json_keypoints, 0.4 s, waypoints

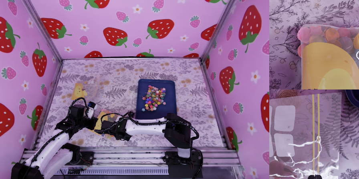R 135 36 64, 32 6 -95, -40 -90 -19, 2. L 207 201 68, 48 -40 -78, -42 -89 19, 3. Camera -169 -45 979, 55 1 -84, 0 -100 -1
{"right": {"points": [96.6, 29.1, 177.4, 139.3, 45.8, 65.9, 130.3, 25.9, 61.7]}, "left": {"points": [149.4, 248.5, 162.4, 202.0, 190.8, 70.6, 211.7, 211.4, 66.1]}}

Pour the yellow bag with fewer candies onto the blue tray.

{"right": {"points": [96.1, 20.9, 190.0, 141.3, 32.5, 79.0, 133.3, 14.4, 75.7]}, "left": {"points": [149.6, 249.4, 171.4, 206.8, 193.6, 81.4, 215.1, 211.4, 77.8]}}
